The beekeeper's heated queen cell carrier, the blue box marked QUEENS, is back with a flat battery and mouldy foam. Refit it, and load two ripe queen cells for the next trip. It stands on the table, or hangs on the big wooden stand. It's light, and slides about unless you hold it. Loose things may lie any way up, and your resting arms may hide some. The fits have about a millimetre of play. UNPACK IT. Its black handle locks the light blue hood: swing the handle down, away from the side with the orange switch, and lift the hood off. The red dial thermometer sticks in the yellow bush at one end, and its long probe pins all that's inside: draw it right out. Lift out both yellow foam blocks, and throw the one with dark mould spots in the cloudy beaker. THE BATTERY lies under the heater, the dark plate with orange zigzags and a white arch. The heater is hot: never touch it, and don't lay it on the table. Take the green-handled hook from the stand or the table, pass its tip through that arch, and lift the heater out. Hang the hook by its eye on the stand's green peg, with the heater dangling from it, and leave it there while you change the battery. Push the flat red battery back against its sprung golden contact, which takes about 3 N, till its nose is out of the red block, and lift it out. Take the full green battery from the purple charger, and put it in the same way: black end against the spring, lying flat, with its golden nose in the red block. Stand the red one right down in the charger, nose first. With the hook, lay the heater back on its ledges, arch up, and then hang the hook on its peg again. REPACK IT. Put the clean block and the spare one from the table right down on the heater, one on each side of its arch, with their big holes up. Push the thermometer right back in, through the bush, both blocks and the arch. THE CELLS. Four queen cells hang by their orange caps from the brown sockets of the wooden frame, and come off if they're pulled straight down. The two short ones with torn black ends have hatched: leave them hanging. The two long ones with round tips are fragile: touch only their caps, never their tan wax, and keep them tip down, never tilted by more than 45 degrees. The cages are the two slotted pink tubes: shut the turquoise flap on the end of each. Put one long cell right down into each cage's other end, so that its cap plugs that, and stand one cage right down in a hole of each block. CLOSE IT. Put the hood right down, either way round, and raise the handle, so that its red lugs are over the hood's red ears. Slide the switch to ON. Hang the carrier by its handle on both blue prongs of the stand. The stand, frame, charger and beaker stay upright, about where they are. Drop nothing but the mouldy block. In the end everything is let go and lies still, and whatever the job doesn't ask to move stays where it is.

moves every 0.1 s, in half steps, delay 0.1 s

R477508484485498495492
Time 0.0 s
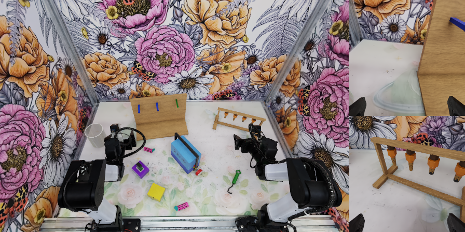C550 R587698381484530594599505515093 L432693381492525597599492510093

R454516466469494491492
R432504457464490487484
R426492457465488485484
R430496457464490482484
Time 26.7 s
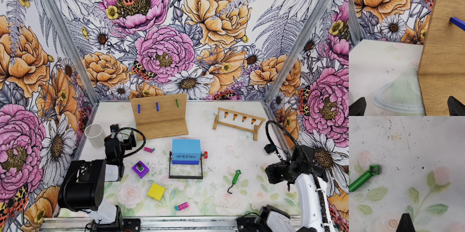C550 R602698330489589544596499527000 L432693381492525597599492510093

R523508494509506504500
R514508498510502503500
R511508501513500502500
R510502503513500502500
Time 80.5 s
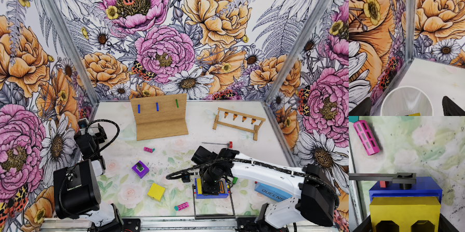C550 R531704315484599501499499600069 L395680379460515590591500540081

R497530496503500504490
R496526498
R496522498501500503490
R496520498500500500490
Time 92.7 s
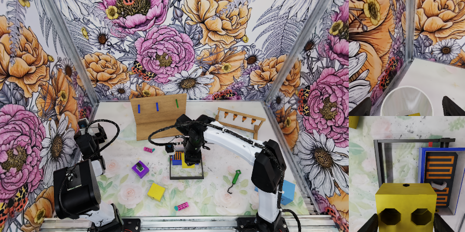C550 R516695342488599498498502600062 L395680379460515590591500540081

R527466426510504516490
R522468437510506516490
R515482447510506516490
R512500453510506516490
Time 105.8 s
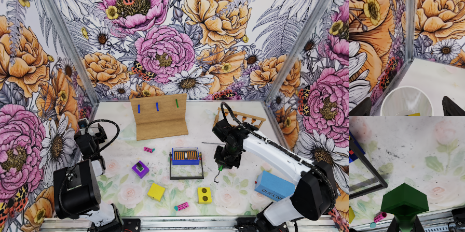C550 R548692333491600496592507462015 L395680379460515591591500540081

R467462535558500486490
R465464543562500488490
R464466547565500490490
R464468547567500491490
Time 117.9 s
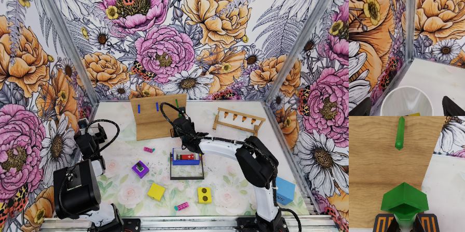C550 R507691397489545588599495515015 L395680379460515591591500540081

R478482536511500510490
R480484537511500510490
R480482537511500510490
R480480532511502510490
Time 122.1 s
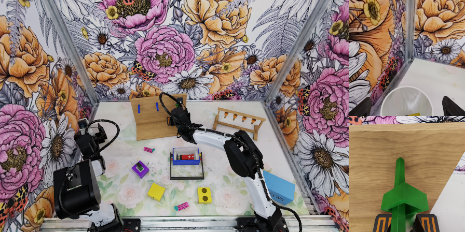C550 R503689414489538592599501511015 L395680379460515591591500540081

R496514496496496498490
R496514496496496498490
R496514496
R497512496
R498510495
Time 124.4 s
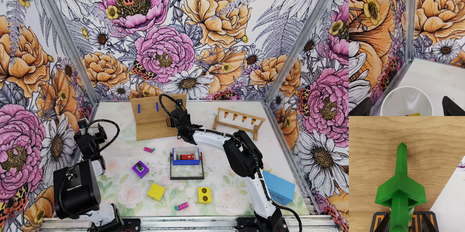C550 R503693413488540591599499513035 L395680379460515591591500540081

R498490504
R498490504
R498488486
R499486470503502504500
R501484462504502504500
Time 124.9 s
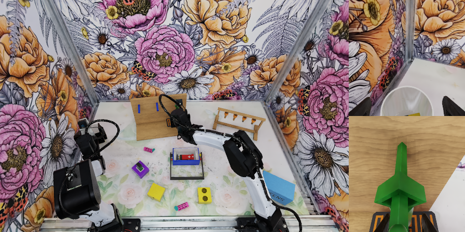C550 R503694413489541591599498513035 L395680379460515591591500540081

R498468468505500507500
R494448472508500511500
R493438479509500513500
R495446478507500512500
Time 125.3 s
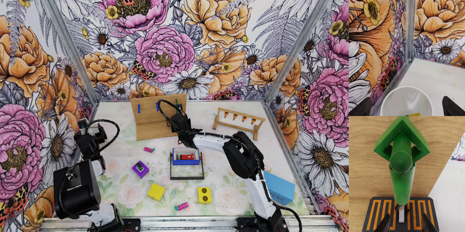C550 R504697408490543590599495513035 L395680379460515591591500540081

R496456476505500512500
R496462476506500510500
R496464476506500510500
R495460478506500510500
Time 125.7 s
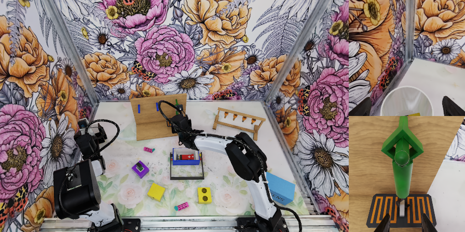C550 R504695405490543590599495513035 L395680379460515591591500540081

R495458484505500512500
R494456490507500512500
R495458493505500512500
R496462494505500512500
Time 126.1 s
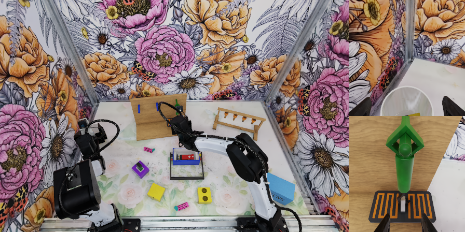C550 R504695404489542590599495514035 L395680379460515591591500540081

R496462494506500510500
R495462493506500510500
R494464495506500510500
R495476497503500508500
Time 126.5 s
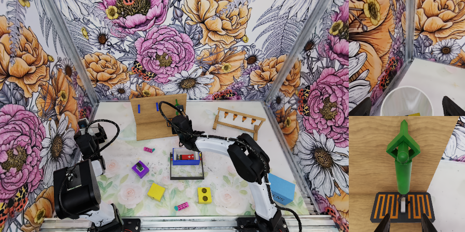C550 R504692403488541590599497514035 L395680379460515591591500540081

R498492499
R500506500
R500508500
R500508500
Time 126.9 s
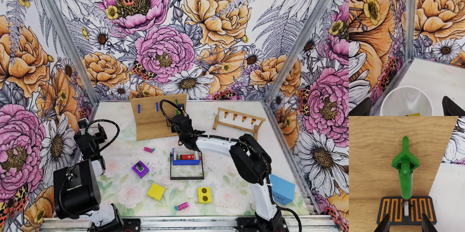C550 R503689403487539591599501513035 L395680379460515591591500540081

R500508500
R500506500
R500506500
R500506500
R500506500
R500504500
hold
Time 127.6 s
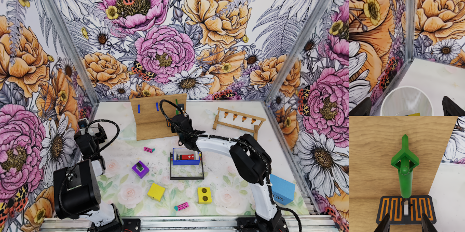C550 R504690403488540591599500513035 L395680379460515591591500540081

hold
hold
R497510492496488494500 L529506494499506502492
R496516480491474487500 L558514486497512501492
R496516480491474487500 L556514485497510501484
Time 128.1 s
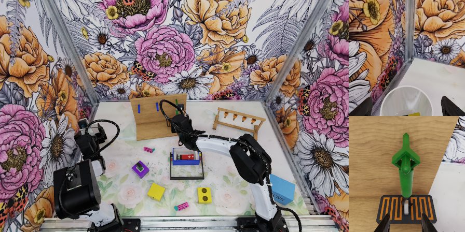C550 R503691402486541590599500515035 L396681378461515591592500539076

R501512471490470484500 L564508483497512501484
R506500474492470485500 L565506481499512502484
R513500469490468484500 L579516475497514501484
R511496478495476488500 L555516478496508500484
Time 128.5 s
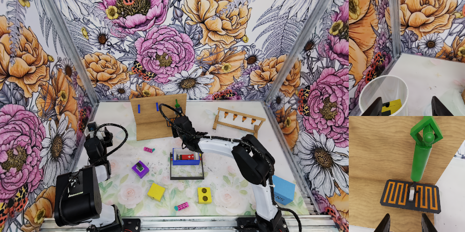C550 R503694398478548585596494529035 L408683376470517594595500531053

R508500475493474488500 L554514480496508500484
R508506470491470487500 L558512477497508501484
R511510463488466483500 L576524473493512501484
R511504474491474487500 L554524477493508501484
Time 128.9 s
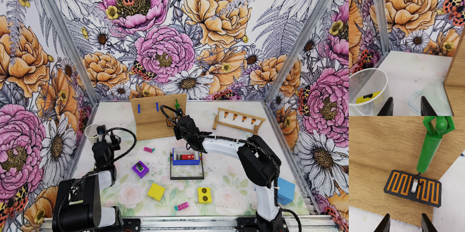C550 R504696394471553579591490540035 L420684374477517596597501523028

R509504473493474488500 L551522478493506501485
R509506469491472487500 L556522476494506499488
R512510461488468483500 L574526472494510499491
R510504471491474487500 L551522478494506499494
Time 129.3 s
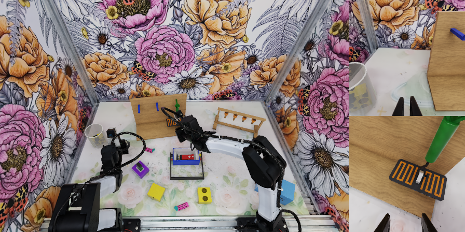C550 R505697390465559573585488551035 L431686371485519597599502515005

R511506470491472487500 L546522480494506499500
R511510465491470487500 L553520479494506499500
R515512461489468486500 L571524473494510499500
R513508469490474488500 L552522476495508497500
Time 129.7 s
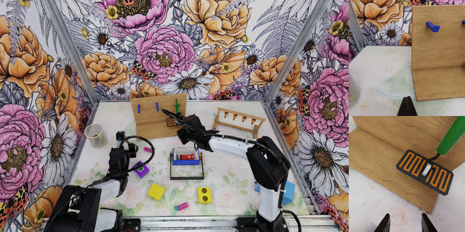C550 R506698386461565565578485561035 L442688368493520598600502507000

R511506468490474488500 L545522477495506497500
R511508465490470488500 L551520478495506497500
R512508461489468486500 L572522475495510497500
R511502470492472489500 L554520480494508499500
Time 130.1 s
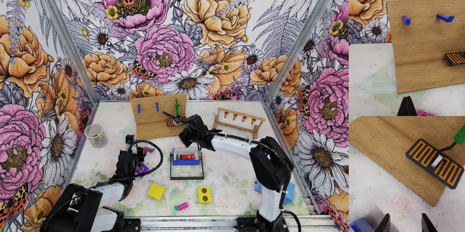C550 R507700382457570557569485571035 L454690365501522598600501498000

R511502468492472489500 L547524481494506499500
R510500467490470488500 L552526481494506499500
R511498465490468488500 L569528478493510501500
R507492472493472492500 L554520482496508500500
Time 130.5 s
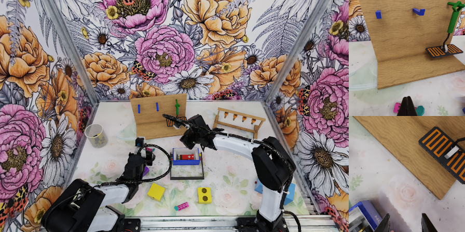C550 R509703378456576547559485579035 L465693362510525596599501490000

R505490471493472492500 L551510487497506496500
R506488470491470491500 L559506489500508496500
R508490466489466490500 L576510486497512496500
R508490470493472492500 L561506490499510497500
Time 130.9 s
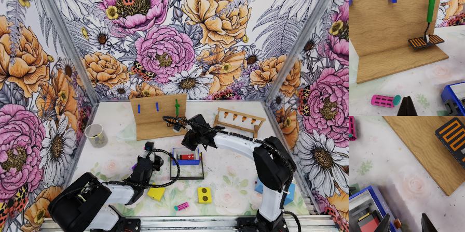C550 R510704374456581538548486586035 L476697358518528594598502481000

R510496467491470491500 L560498492501508494500
R510500462489468490500 L564496492504508493500
R511498461487466489500 L582498487502514492500
R510498467488472492500 L566496492504510493500
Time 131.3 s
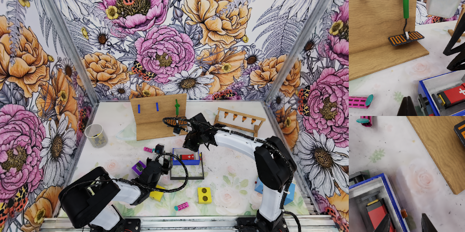C550 R512704370456585529537487592035 L488699355527529592596501472000

R511504465487470491500 L552506494500506496500
R511510463486470488500 L541518494498504499500
R511510463486470488500 L539526493497504501500
R511516465485474490500 L532524494497504501500
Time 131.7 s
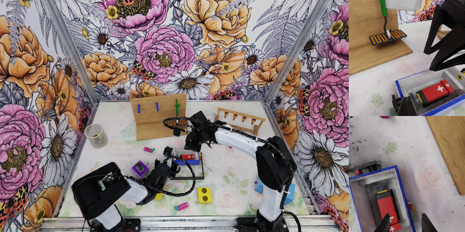C550 R513703366457588521525489596035 L497701353533530589594500465000

R510522471484480492500 L519512498
R506524470485474490500 L510500503
R500522469486468488500 L504494504
R498518472487472491500 L503496504
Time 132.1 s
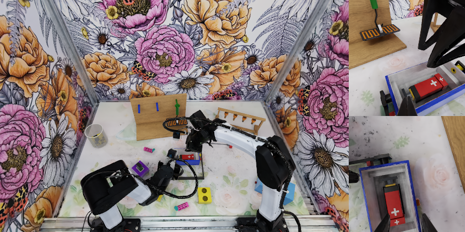C550 R513703363459590514515491599035 L500704352535532588593501463000

R500522473486478493500 L503498504
R504530473486482493500 L503498504
R504534473485484495500
R503534475485486495500
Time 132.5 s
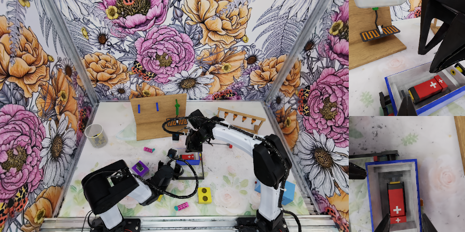C550 R514704362461592509506493600035 L500704352535531588593500463000

R501532476487488496500
R501526480488490496500
R500520482489492499500
R499518484489492499500
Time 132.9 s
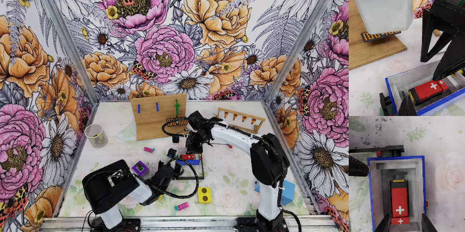C550 R514706361463593506503495600035 L500703353534531589593500464000

R497518483489494499500
R497516483489494499500
R499516484489494499500
R498512486491494500500
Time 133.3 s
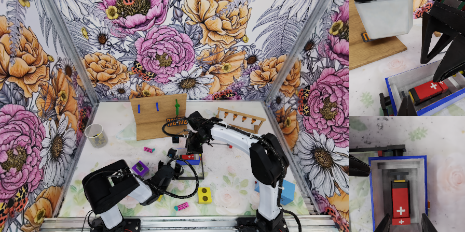C550 R514707360463593505502496600035 L500703353534531589593500464000

R498508490494496499500
R498502495
hold
hold
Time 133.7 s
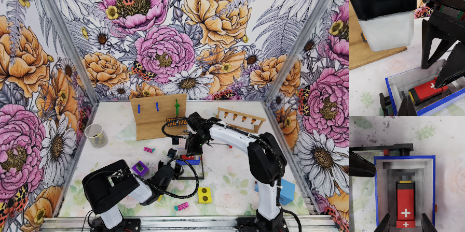C550 R514709359463593501500499600035 L500703353534531589593500464000

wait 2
R500506504 L504508502
R503514508501500503500 L506514501499500497500
R504522506 L506520501
R506526505499500502500 L504518502
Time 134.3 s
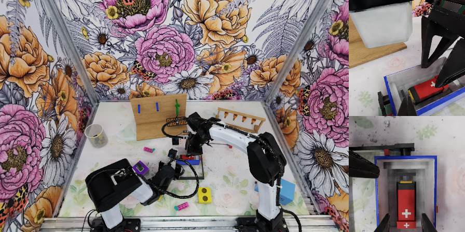C550 R514709359463593500499500600035 L501706353534532588593501464000

R506524501 L504516502
R507520499 L501516503
R509516500 L502520501501500498500
R509514500 L500532496496500503500
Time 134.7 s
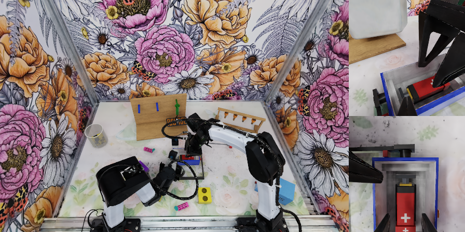C550 R513711359462593500499500600035 L502708353534530589593499464000

R509512500 L496532494495500506500
R508512502 L493532492492500507500
R504520504502502501500 L491532491491502509500
R499526511 L491534491490502511500
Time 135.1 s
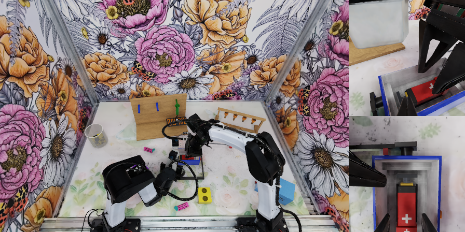C550 R514712359463593499499500600035 L503708354534527590594497465000

R498534508 L492534489490502511500
R499536506 L492534489490502511500
R504532502500502500500 L491532491490502511500
R504526500 L491532491490502511500
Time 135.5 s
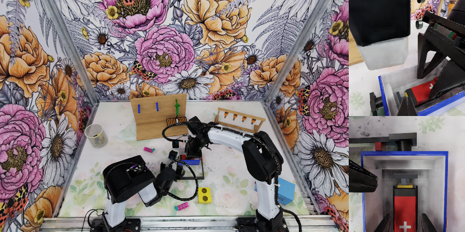C550 R514717359463593500499500600035 L503708354534527590594497465000

R501516503 L491532491490500511500
R501508503 L491530491490500511500
R501506503 L490528493491500509500
R501506503 L490528493493500510500
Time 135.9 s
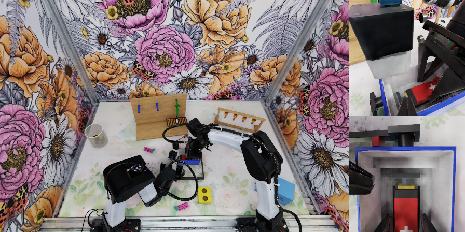C550 R514719359462593500499500600035 L503708354534527590594496465000

R501508503 L491528491493502510500
R501508503 L491528491493502510500
R501506503501502498492 L491528491492502512500
R501506503501502498492 L491528491492502512500
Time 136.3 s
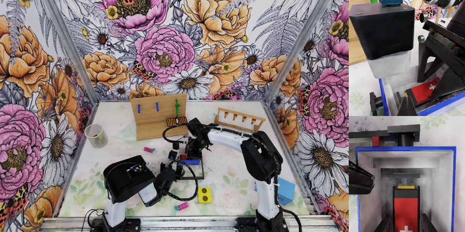C550 R514719359462593500499500600034 L503708354534527590594496465000

R501504503499502497484 L491528491492502512500
R502500501501502498484 L491528491492502512500
R502498501501502498484 L491528491492502512500
R500500500500500500492 L500500500500500500500
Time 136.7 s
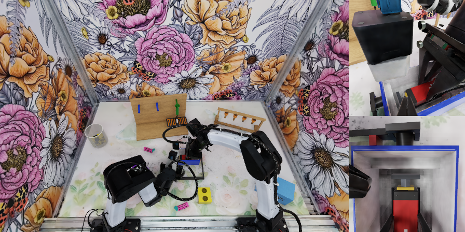C550 R514720359462592500499500600026 L503708354534526590594496465000

R500500500500500500492
R500500500500500500492
hold
R499498502 L496518496495500506500
R499496502 L490530493492502512500
R498496504501502498490 L490530493491502513500
R490496502500502500490 L491530491491502513500
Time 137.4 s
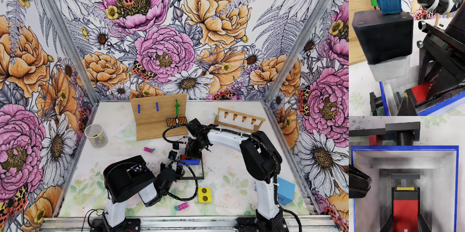C550 R514720359462592500499500600026 L503708354534526590594496465000

R483496498501500503490 L491530491492502512500
R482494500 L491530491492502512500
R478494500 L491530491492502512500
R472494502500500504490 L490530493492502512500
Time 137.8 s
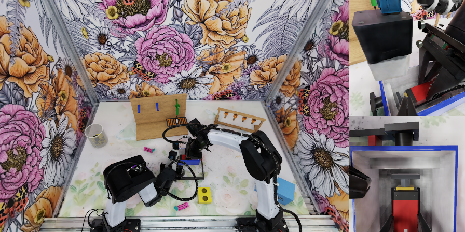C550 R514720359462592500500500600026 L503708354534526590594496465000

R470494501 L490530493492502512500
R466494501501498507490 L491530491491502513500
R460494500503498508490 L491530491491502513500
R462494501503496508490 L491530491491502513500
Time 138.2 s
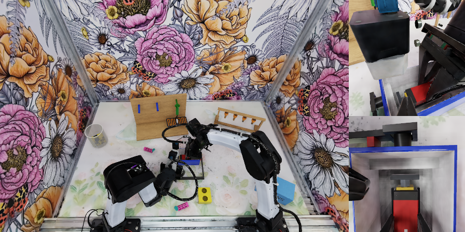C550 R514720359463593499501501600026 L503708354534526590594496465000

R462494501503496508490 L490530493491502513500
R462494501503496508490 L491530491491502513500
R462494501505496509490 L491530491491502513500
R462494501505496509490 L491530491492502512500
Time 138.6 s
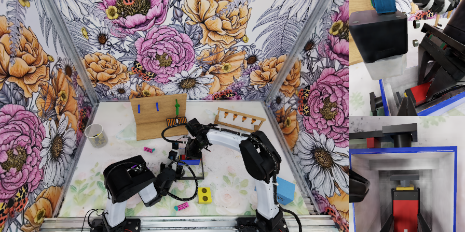C550 R514720359463593499501501600026 L503708354534526590594496465000

R463494502504496511490 L490530493491502513500
R463494502504496511490 L490530493491502513500
R463494502504496511490 L491530491491502513500
R463494502504496511490 L491530491491502513500
R463494502504496511490 L491530491492502512500
R465494503504496511490 L490530493492502512500
R463494502504496511490 L491530491492502512500
R463494502504496511490 L491530491491502513500
R465494503502496510490 L491530491491502513500
R466494501502496510490 L491530491492502512500
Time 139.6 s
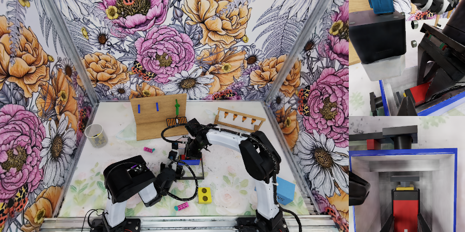C550 R513720359463593499501501600026 L503708354534526590594496465000

R468494502502496510490 L491530491491502513500
R475494501503496508490 L490530493491502513500
R477494502503496508490 L491530491492502512500
R477494502503496508490 L491530491492502512500
R477494502503496508490 L491530491492502512500
R477494502503496508490 L491530491492502512500
R477494502503496508490 L491530491492502512500
R477494502503496508490 L491530491492502512500
R477494502503496508490 L491530491492502512500
R475494501503496508490 L491530491492502512500
R477494502503496508490 L491530491492502512500
R488494496502498492490 L491530491492502512500
R500494491499498475490 L491530491492502512500
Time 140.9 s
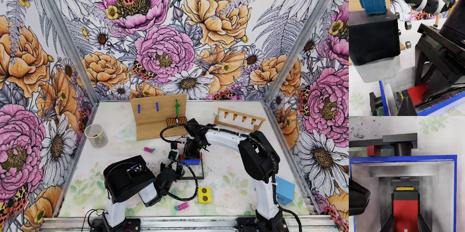C550 R512720359463593499501501600026 L502708354534526590594496465000

R504488491499498462490 L491530491492502512500
R508482488499498453490 L491530491492502512500
R504478491499498453490 L491530491492502512500
R502472492502498456490 L491530491492502512500
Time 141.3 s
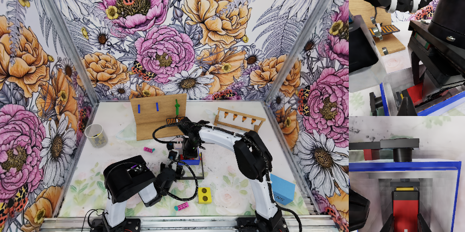C550 R512718359481598499500501600026 L502708354534526590594496465000

R503470495501498471490 L491530491492502512500
R502466496502496483490 L491530491492502512500
R505460498501498498490 L491530491492502512500
R508454502501498507490 L491530491492502512500
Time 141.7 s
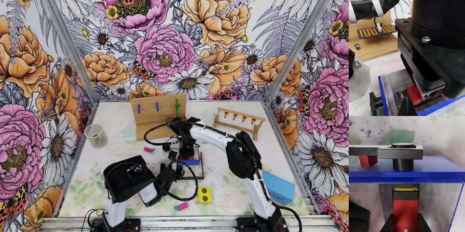C550 R513717359498600499499501600026 L502708354534526590594496465000

R508444502501498516490 L485524490487502518500
R510430498499498524490 L478518489485500522500
R518416491497494530490 L482490491488500516500
R520404483497490534490 L488462496496500507500
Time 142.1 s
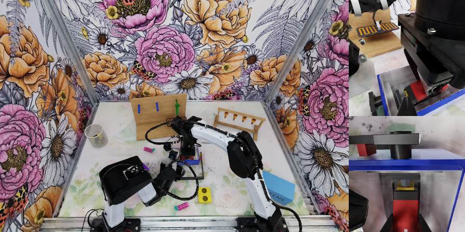C550 R514716359495600498499502600026 L502708353534531589593498464000

R523404511500490531490 L491462500
R525414539502492528490 L497464505
R524422565503494526490 L500462509508498493500
R521436548502494519490 L502462510509498491500
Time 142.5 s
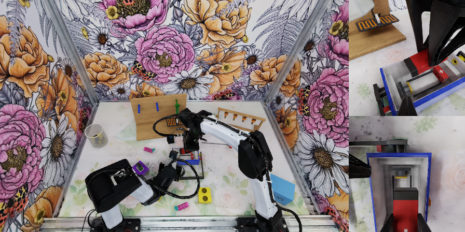C550 R514705363478598499497500600026 L501709351533538587593502463000

R526468546500494513490 L502462510509498491500
R536498545496496509490 L503462513510498489500
R540508560496498512490 L503462513510498489500
R537502556499500511490 L505462513512498488500
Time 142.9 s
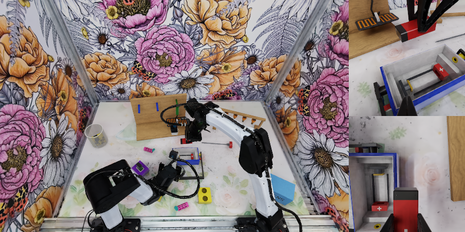C550 R515701373469595501498498600026 L500709351533539586593503463000

R533508554502500510490 L505462512512498490500
R522516546503496508490 L509466509510498489500
R515524541503494508490 L508470506509498491500
R518526536501496507490 L508476506508498493500
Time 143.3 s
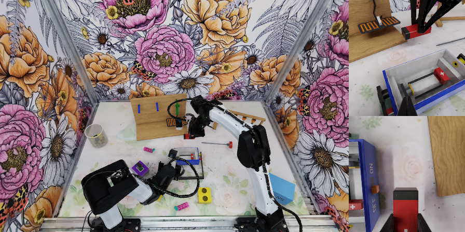C550 R519706382466594503500497600026 L500707352533537587593502464000

R519510525502498505490 L504484504505500494500
R521502517 L505490503
R518500509501498503490 L504496500
R519506503
